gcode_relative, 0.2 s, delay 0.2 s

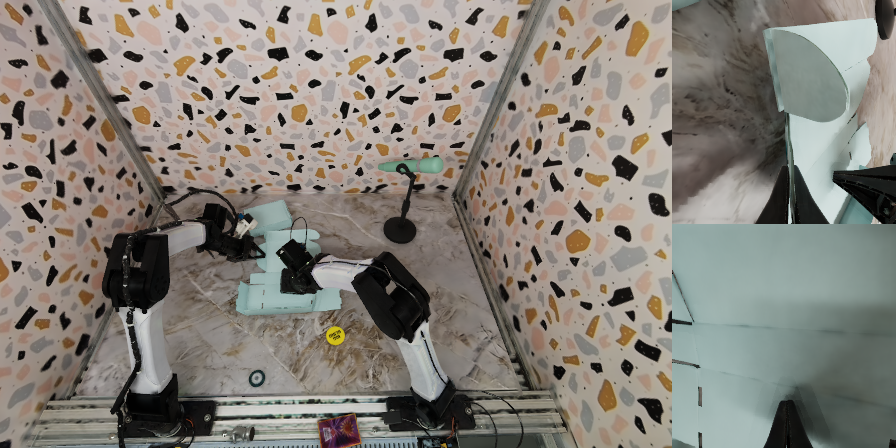R 340 45 16, 32 35 -88, 9 -94 -34, 0. L 438 149 44, 15 -72 -68, -27 -69 67, 1. Camera -142 -67 858, 66 -3 -75, -2 -100 1

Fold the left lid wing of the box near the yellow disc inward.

T2 G91 G1 X-0.4 Y-1.1 Z0.5 A3.6 B0.2 C1.3 S0.0
